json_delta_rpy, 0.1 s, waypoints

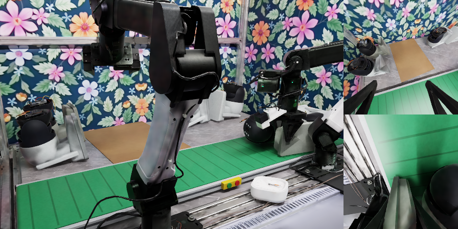R 100 -226 100, 3 -2 -100, 98 -22 3, 39. L 335 262 314, 77 -26 -58, -32 -95 0, 96. Camera -436 544 411, 81 -51 -27, -53 -85 1

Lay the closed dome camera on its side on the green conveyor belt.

{"right": {"position": {"x": 2.2, "y": 3.3, "z": -4.2}, "rotation": {"roll": 0.3, "pitch": -0.5, "yaw": -0.1}, "grip": 0.73}, "left": {"position": {"x": 0.1, "y": 0.5, "z": -0.3}, "rotation": {"roll": -0.1, "pitch": -0.2, "yaw": 0.4}}}
